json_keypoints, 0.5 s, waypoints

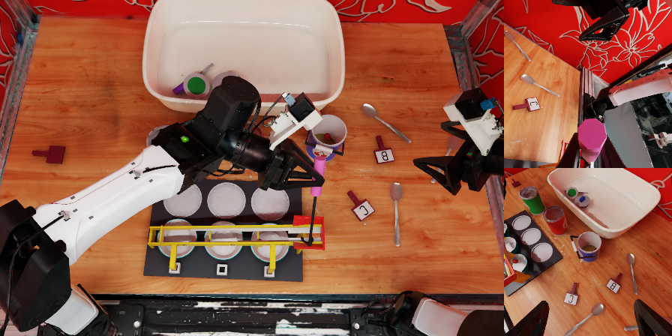R 279 -302 263, 49 60 -64, 77 -64 -2, 81. L 223 -103 245, -25 -93 -28, -75 1 66, 17. Camera -12 18 860, 38 -3 -93, 1 -100 3
{"right": {"points": [220.2, -373.7, 339.4, 239.9, -269.7, 263.5, 317.2, -334.8, 261.9]}, "left": {"points": [253.8, 8.3, 278.9, 209.5, -102.7, 257.6, 237.0, -103.0, 233.4]}}

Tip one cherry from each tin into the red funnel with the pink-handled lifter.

{"right": {"points": [220.8, -374.1, 340.1, 239.6, -269.5, 264.5, 318.0, -335.3, 262.2]}, "left": {"points": [258.7, 6.8, 283.0, 219.1, -104.2, 258.5, 234.1, -104.9, 245.3]}}
